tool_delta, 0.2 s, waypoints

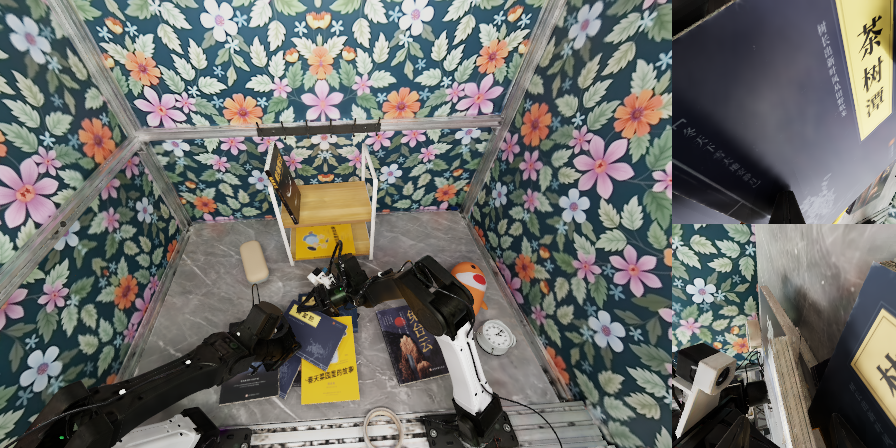R -104 761 392, -91 30 -29, 28 95 10, 47. L -117 762 294, 49 81 33, 68 -59 43, 0. Camera 821, -1 71 70, 100 2 0

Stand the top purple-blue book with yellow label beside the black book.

R504495509501501500498 L496488502503498499500
